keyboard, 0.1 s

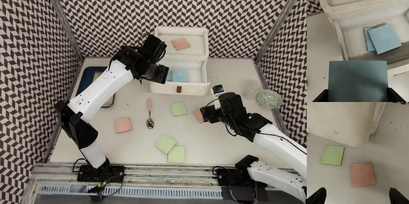R 240 702 448, -19 65 74, 97 0 26, 85. L -5 574 534, 22 80 56, 94 -2 -34, 75. Camera 859, -2 82 57, 100 2 0

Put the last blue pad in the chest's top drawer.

R> d4 f14 s1 i1 q1 x1 L> d11 r1 w8 q1 x41
